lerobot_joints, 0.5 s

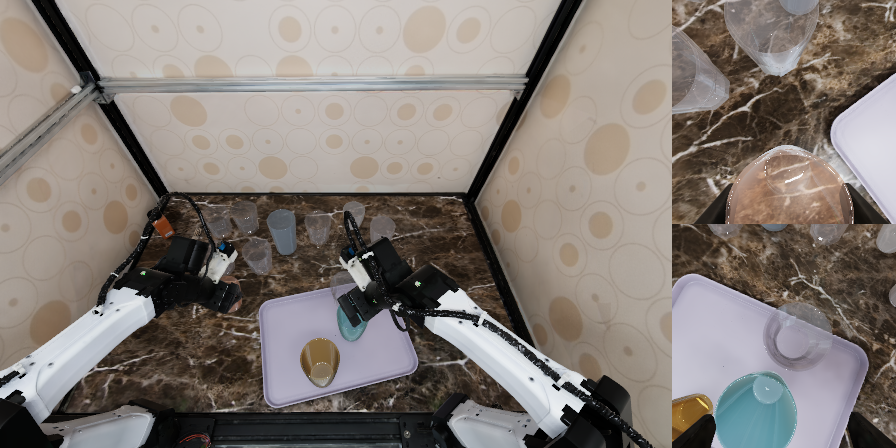R joints 37 72 60 -48 0 0, 253 -120 168, 41 31 -86, 60 -80 0, 93. L joints -14 74 52 -41 4 8, 291 213 119, 42 -19 -89, -41 -91 0, 74. Camera -61 -58 798, 64 -1 -77, -1 -100 1
{"right_j1.pos": 37.0, "right_j2.pos": 72.0, "right_j3.pos": 60.3, "right_j4.pos": -47.7, "right_j5.pos": 0.1, "right_j6.pos": -0.3, "right_grip.pos": 99, "left_j1.pos": -14.3, "left_j2.pos": 73.7, "left_j3.pos": 51.6, "left_j4.pos": -40.8, "left_j5.pos": 4.0, "left_j6.pos": 7.9, "left_grip.pos": 79}

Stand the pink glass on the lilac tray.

{"right_j1.pos": 25.9, "right_j2.pos": 83.3, "right_j3.pos": 69.0, "right_j4.pos": -44.5, "right_j5.pos": -0.9, "right_j6.pos": -1.8, "right_grip.pos": 100, "left_j1.pos": -19.6, "left_j2.pos": 73.9, "left_j3.pos": 57.7, "left_j4.pos": -47.6, "left_j5.pos": 13.1, "left_j6.pos": 24.5, "left_grip.pos": 75}
